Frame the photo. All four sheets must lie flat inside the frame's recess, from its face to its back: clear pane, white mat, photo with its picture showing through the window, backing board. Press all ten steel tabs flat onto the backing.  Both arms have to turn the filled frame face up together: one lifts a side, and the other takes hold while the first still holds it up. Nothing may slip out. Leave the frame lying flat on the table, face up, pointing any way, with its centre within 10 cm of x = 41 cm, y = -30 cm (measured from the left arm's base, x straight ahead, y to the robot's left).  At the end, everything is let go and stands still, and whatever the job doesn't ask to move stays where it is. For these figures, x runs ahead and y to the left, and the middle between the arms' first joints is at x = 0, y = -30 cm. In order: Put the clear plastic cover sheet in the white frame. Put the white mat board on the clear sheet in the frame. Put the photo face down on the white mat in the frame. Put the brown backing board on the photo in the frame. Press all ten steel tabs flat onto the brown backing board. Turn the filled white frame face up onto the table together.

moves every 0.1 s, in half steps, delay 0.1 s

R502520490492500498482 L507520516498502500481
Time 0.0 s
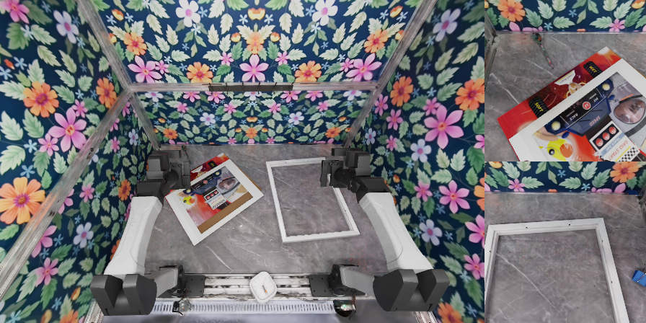C552 R588669360499567574600500502074 L434670362501566575600500499074

R504540478486500499482 L512538533494506501481
R509576457470500498475 L522576550487508501475
R514614433456498497488 L531610557480512500488
R517642416444498494473 L542628556477516501472
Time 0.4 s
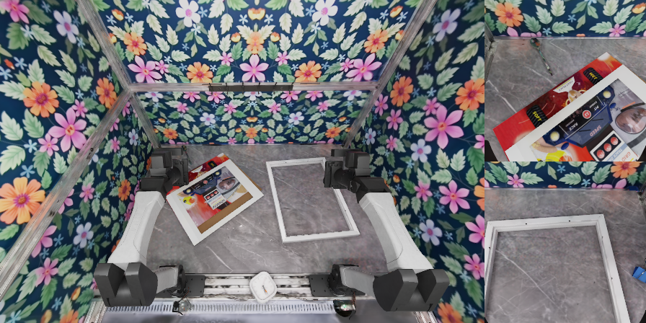C552 R589671357499570571600499502037 L435673369502564577600500498037

R517648410442496496490 L544644544475516501490
R515644407440496496473 L548652533475518501471
R514642401437496497489 L550654523475520501490
R512638394433494498494 L552654513477520501495
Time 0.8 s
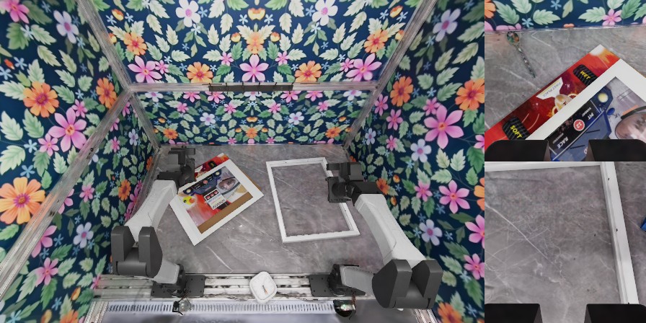C552 R591689346500586551600498502003 L441690381507568573600500491002

R511630390433494500500 L554656507477520501500
R507604407445494501500 L550644494477520501500
R504578423456496503500 L542630484479518502500
R501548447471496502500 L527600477483512503500
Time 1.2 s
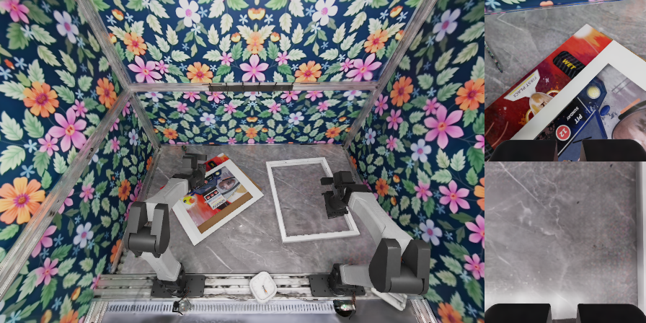C552 R592705335500597525600499504000 L448709386513572569599499483000

R500536459479498502500 L515580475485508503500
R499530465483498503500 L508570473487506501500
R499530465483498503500 L506568473487506501500
R499530465483498503500 L505568468485506501500
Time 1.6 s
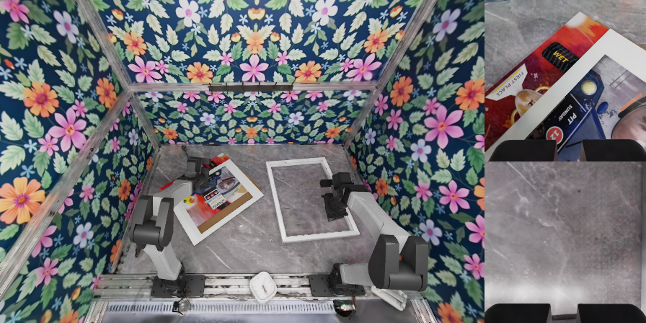C552 R592706333500598522600499505000 L450715387514572568598499480000

R499530465483498503500 L505566468485504503500
R498524471485498501500 L504558470487504501500
R497512483491498502500 L504552470487504501500
R499504494 L505548468485504501500
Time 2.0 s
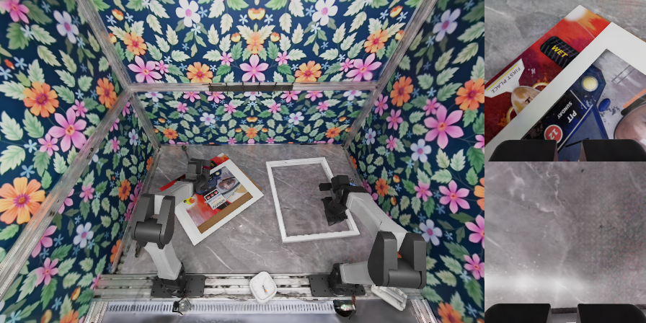C552 R593709330500599515600500505000 L450718387514572568598499480000

L504546470485504501500
L504544470487504501500
L506544471487504501500
L505538475489504502500
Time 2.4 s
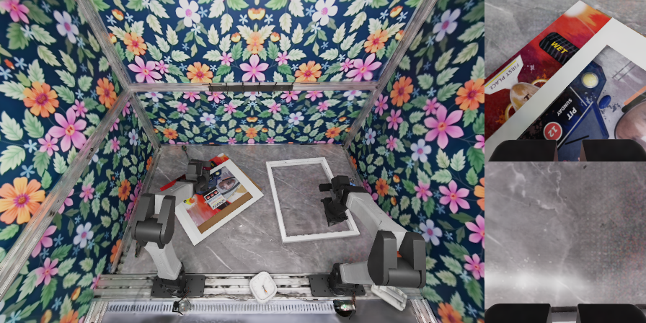C552 R592710329499599514600500506000 L450720385514574566598499480000

L505522487494504501500
L505518487494502501500
L505518487494502501500
L504516489494502501500
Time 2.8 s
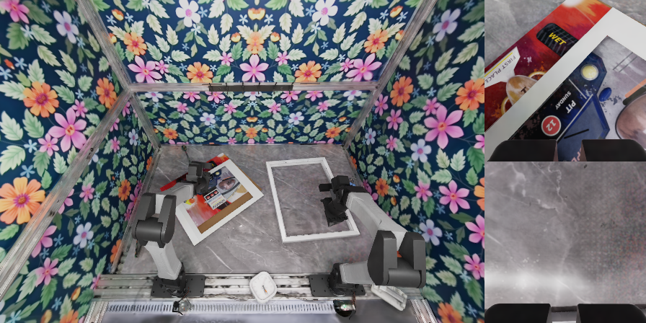C552 R592710329499599514600501506000 L450722385514574565598500479000

L504516489494502501500
L504516489
L504516489
L504516489494500499500
L504516489
L504516489494500499500
L504516489494500499500
L504516489494500499500
R522520501 L503516486494502499500
R545538501 L501514484494502501500
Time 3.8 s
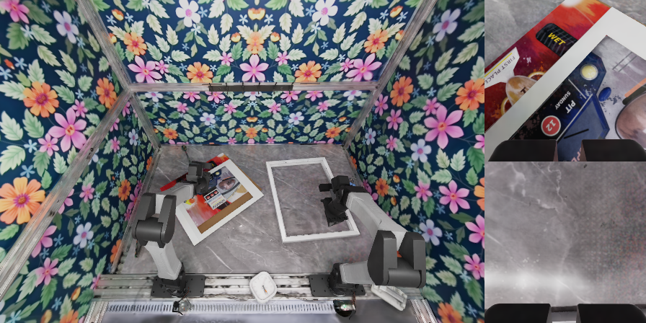C552 R593710329499599514600501505000 L450722385514574565598500479000

R538548504 L491512486492502500500
R520546504 L482512490492502498500
R503532507502494500500 L471512494494500499500
R501520506 L462512496492500498500
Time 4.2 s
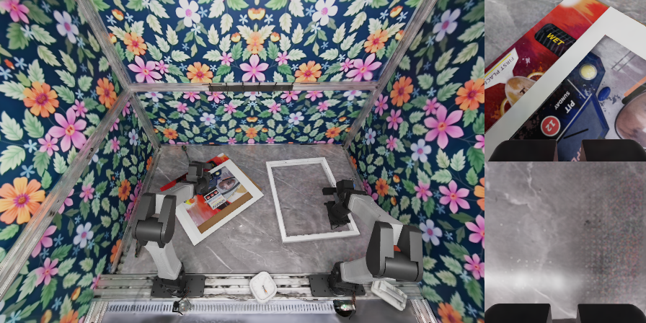C552 R598718329499599512600501504000 L450722385515574565597500477000

R499508494 L451512500494498501500
R500502482 L438510503493496503500
R490498471506498499500 L427512505492494507500
R481494465509498498500 L416510509494490509500
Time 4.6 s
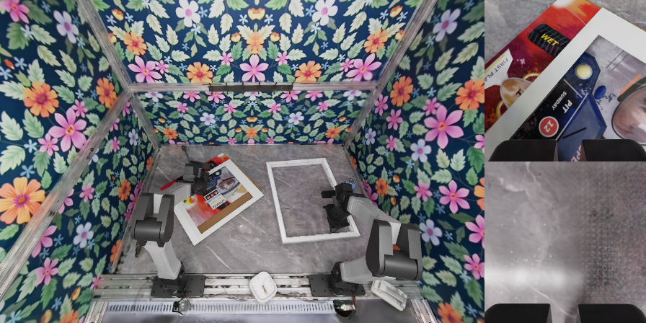C552 R598721326498599511600502505000 L450722385523574564596495472000

R471494463507498497500 L412510512496488511500
R467492464506500499500 L410510512495488513500
R465492464 L412512512495488513500
R465492460504504499500 L416510511495488513500
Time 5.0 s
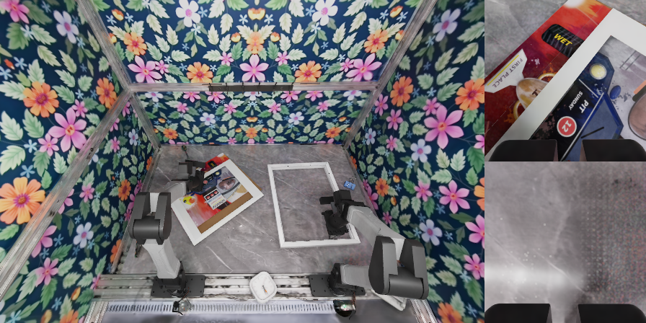C552 R594720319498599513600501507000 L445722386524574563596493471000

R472494468504504499500 L425510507495486513500
R480494479505506497500 L436512503495486515500
R490496490503506496500 L443500500495486515500
R495496497503506496500 L445488501495486515500
